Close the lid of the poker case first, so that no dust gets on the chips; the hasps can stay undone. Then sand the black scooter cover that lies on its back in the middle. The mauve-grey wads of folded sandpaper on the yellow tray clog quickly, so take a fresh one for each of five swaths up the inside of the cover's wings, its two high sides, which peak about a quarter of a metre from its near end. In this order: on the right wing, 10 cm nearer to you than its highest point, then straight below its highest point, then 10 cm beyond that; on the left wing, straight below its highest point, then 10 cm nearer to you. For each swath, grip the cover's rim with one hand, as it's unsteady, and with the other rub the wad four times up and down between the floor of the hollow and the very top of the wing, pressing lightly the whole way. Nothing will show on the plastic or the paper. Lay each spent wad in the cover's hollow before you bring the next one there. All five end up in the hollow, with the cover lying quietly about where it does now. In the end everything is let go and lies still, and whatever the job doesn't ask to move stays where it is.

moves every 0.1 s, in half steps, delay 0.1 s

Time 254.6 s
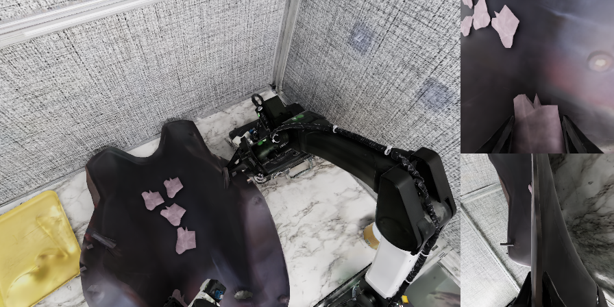C558 R491645325417547469555581478011 L466664253474584549570551450051

L507556509490466497490
L509554508493468496490
L511552509496470495490
L523550516498472492490
L532542521500476488490
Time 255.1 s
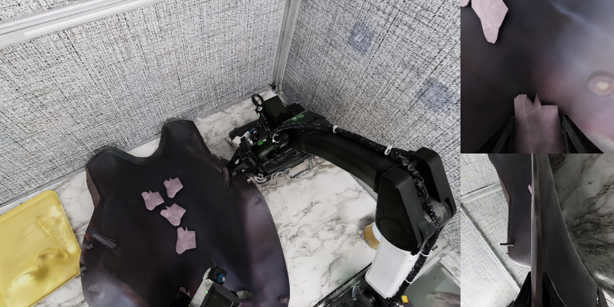C558 R491645325417547469555581478011 L468673255469586540580546461051

L530532520502482489490
L534524520503486488490
L538524522504488486490
L543524525504490486490
L540524523504490489490
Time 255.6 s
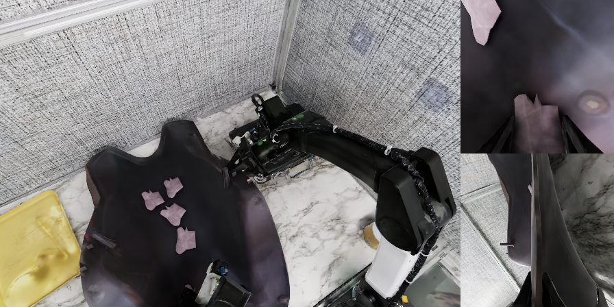C558 R491645325417547469555581478011 L472676257469588537585543469051

L523508520506492494490
L508492518507492500490
L504492516504494500490
L504496514
L499500509
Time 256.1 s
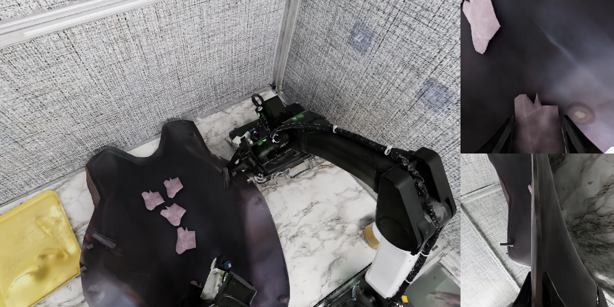C558 R491645325417547469555581478011 L475675259471587539587541474051

L497504505
L497504505
L499504506
L497506505
L495506504
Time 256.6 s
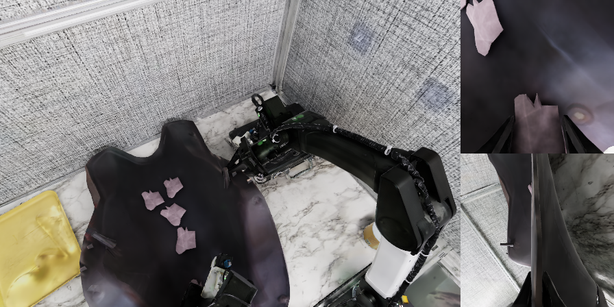C558 R491645325417547469555581478011 L476675260470587539587541474051

L497504501
hold
hold
hold
hold
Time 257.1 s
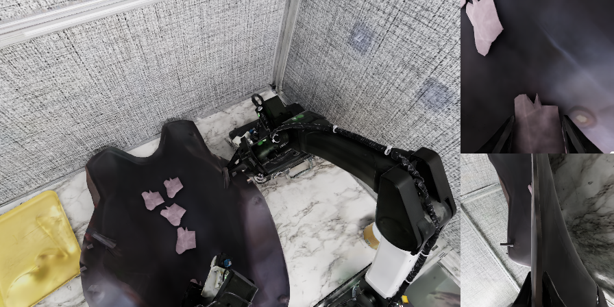C558 R491645325417547469555581478011 L475675260469587538587542475051

hold
L494516494496500502490
L488530486492500505490
L468518476493508519490
L448502467495514532490
L436480462496518542490
L425458458495520548490
L430438461496522546490
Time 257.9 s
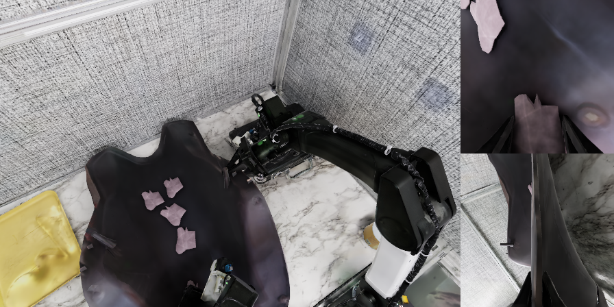C558 R491645325417547469555581478011 L472675258462583541581552471051

L439426466498524543490
L444426469499524537490
L448434467498524531490
L448442462498522527490
L451444462497522524490
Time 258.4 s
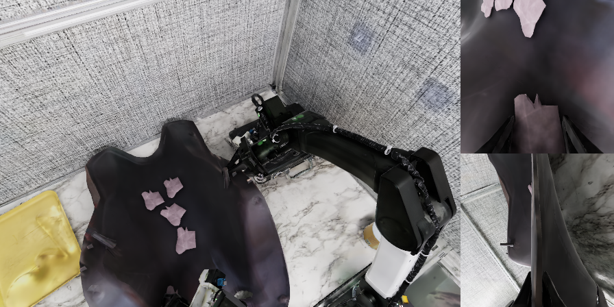C558 R491645325417547469555581478011 L462662254451573547565567464051

L454444464500522519490
L456446465502522513490
L453452465504522509490
L449456465503522506490
L451462462504524505490
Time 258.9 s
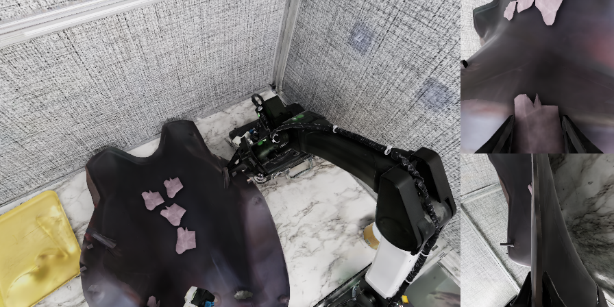C558 R491645325417547469555581478011 L454650248453568556556573460051

L458468461504526500490
L460480458505530496490
L460490458505530491490
L453504458505530491490
L451512462505532491490
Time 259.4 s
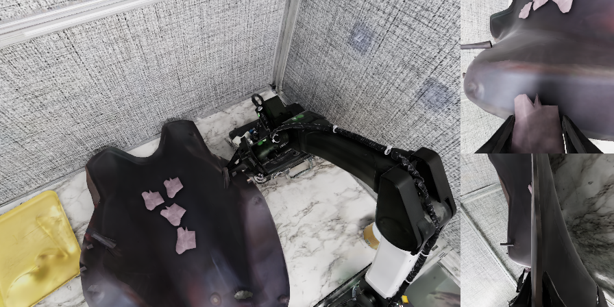C558 R491645325417547469555581478011 L443642239460564566554574461051

L507502488504538489490
L563484512504542489490
L589480527503542490490
L579492540509528489490
L561508550514514488490
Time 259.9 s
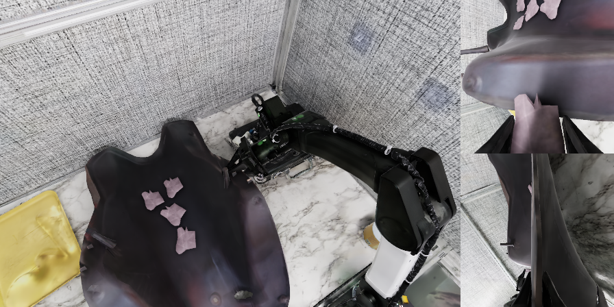C558 R491645325417547469555581478011 L444642237475565572550572452051

L555524560516508489490
L551536556513510487490
L544536547512512484490
L550532541503502479490
L562538537489492475490
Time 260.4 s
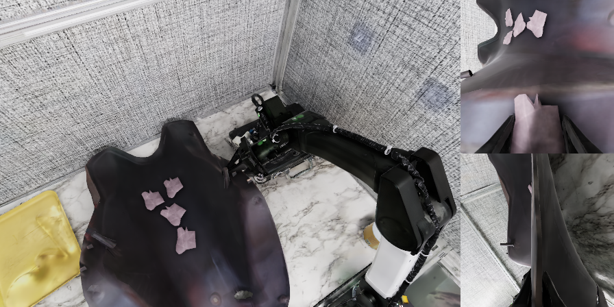C558 R491645325417547469555581478011 L452649244481567572549570448051

L562544537481482477490
L550538534481472482490
L534530529487466483490
L527526525489464487490
L523530520490464489490
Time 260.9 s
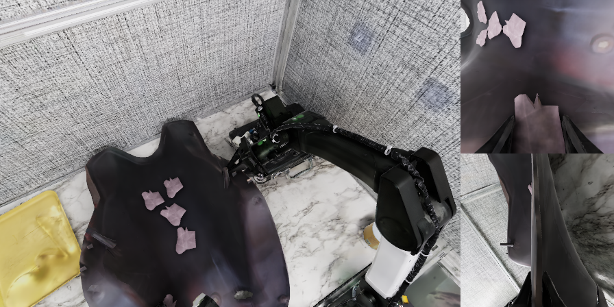C558 R491645325417547469555581478011 L462659250479579557560557444051

L520534517490466489490
L516538512492466490490
L515542506491466492490
L512548503491468492490
L512550500491470492490
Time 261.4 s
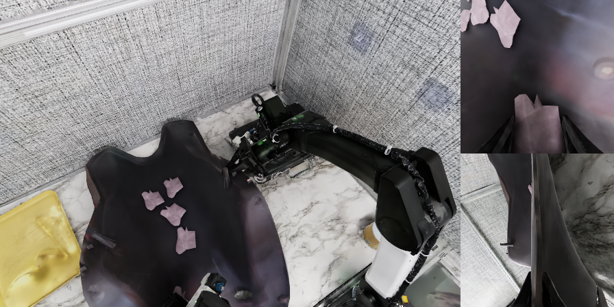C558 R491645325417547469555581478011 L466667254471584546572551453051

L512546503494470490490
L513548501494472490490
L526542506499476486490
L536536510501480482490
L533528508502484485490
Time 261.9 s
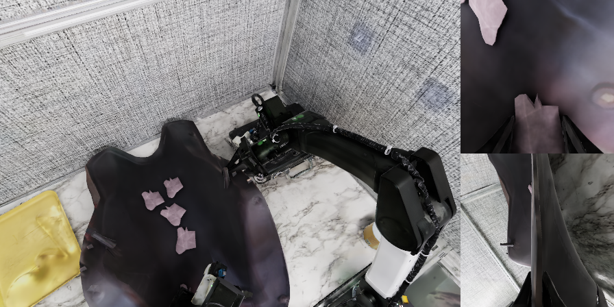C558 R491645325417547469555581478011 L469674256466586538580548464051

L539524513502488480490
L547524519503490479490
L552526522504492477490
L552526522505492475490
L540512519507494481490
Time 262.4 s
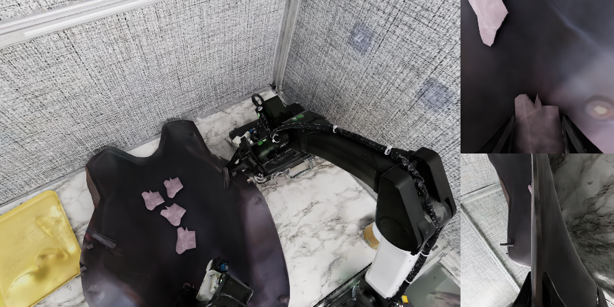C558 R491645325417547469555581478011 L471675258464586536583548471051

L524496514507496488490
L517494510506498490490
L512494507504500493490
L511496504502500492490
L510496503501500494490
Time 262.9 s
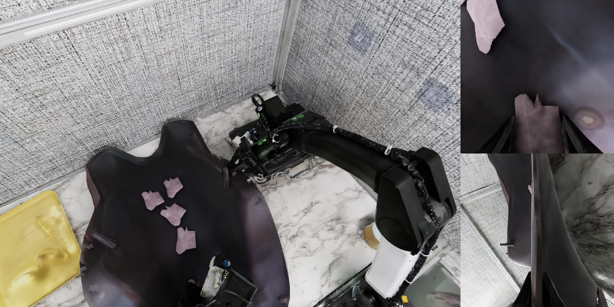C558 R491645325417547469555581478011 L474676260466586538586545475051

L510496503501500494490
L511498502501502494490
L509498501
L507498500
L504498500
hold
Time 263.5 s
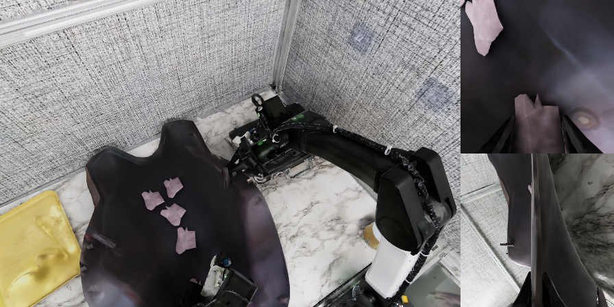C558 R491645325417547469555581478011 L475676260468587538587543475051

hold
hold
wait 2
L492512490496500502490
L486528485492500505490
L465520472492506521490
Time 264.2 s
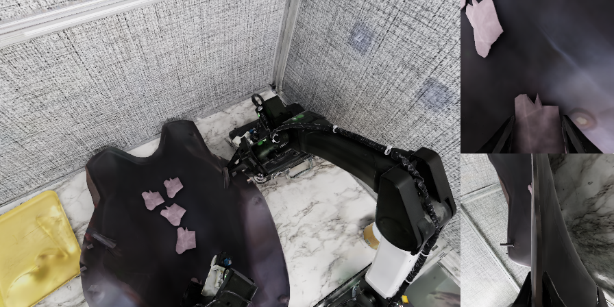C558 R491645325417547469555581478011 L475676260469587538587542475051

L446504466494512534490
L435478464495518544490
L428456465496518551490
L433438472497520552490
L442430477500520547490
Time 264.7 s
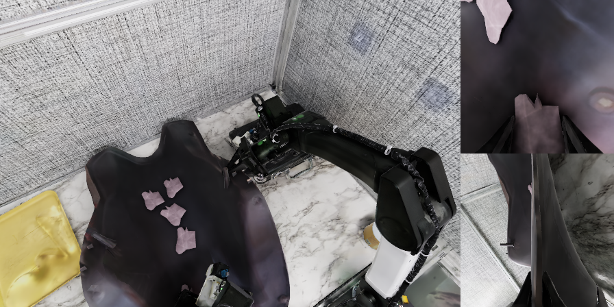C558 R491645325418547469555581478011 L469673256460582541578554468051

L442434473498520543490
L438442468495518539490
L439448466496518535490
L441450465496518530490
L445448467499518525490
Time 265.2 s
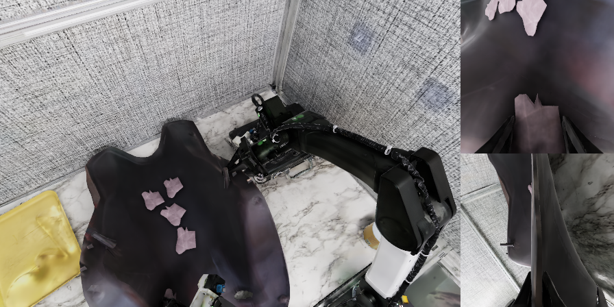C558 R491645325418547469555581478011 L462659252453573550563567461051

L448448470500518519490
L444454469501518517490
L442458468501518514490
L444466465503518511490
L451470464503520506490
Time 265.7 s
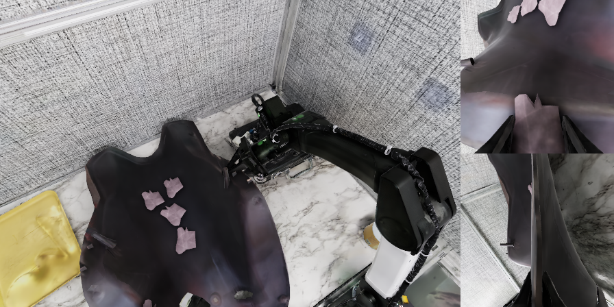C558 R491645325418547469555581478011 L453647246456567560555573460051

L453482461502524501490
L453492461501526498490
L450504463501526494490
L451512469502528492490
L504500493502532492490
